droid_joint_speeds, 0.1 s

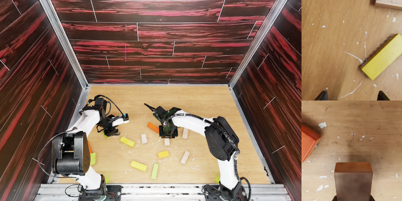R joints 42 119 87 -56 0 43, 286 -37 34, 2 2 -100, 1 -100 -2, 29. L joints 1 93 63 -51 21 72, 310 253 84, 14 -36 -92, -95 -31 -2, 53. Camera -109 62 881, 62 0 -78, 0 -100 0

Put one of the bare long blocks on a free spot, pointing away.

[0.00, 0.00, 0.00, 0.01, 0.00, 0.00, 0.80, -0.26, 0.12, 0.18, -0.23, -0.25, 0.43, 0.42]
